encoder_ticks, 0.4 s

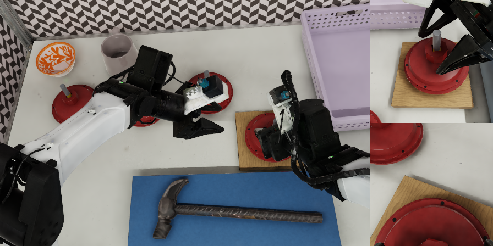R joints 26 93 47 7 -1 0, 388 -113 86, 67 34 -66, 45 -89 -1, 76. L joints -24 109 81 -28 45 47, 374 15 147, 7 -81 -58, -100 -10 1, 50. Camera -3 -6 847, 46 11 -88, 6 -99 -10
2341,3111,2579,2123,2037,2045,76,1780,3290,2971,1729,2564,2577,50

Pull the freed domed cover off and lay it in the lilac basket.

2341,3112,2580,2123,2035,2041,72,1780,3290,2971,1729,2564,2577,54
